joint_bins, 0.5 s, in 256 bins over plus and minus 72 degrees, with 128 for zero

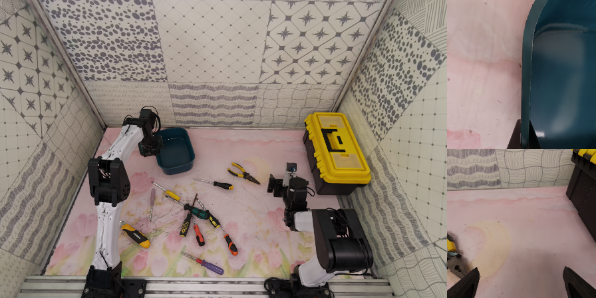R joints 2 90 24 43 1 2, 394 -295 82, 92 0 -40, -1 -100 -3, 92. L joints -5 140 130 -65 0 -25, 532 252 58, 24 -5 -97, 33 -94 12, 4. Camera -119 -42 902, 63 -1 -78, 0 -100 1

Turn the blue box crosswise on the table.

128 128 128 128 128 128 255 128 128 128 128 128 128 0
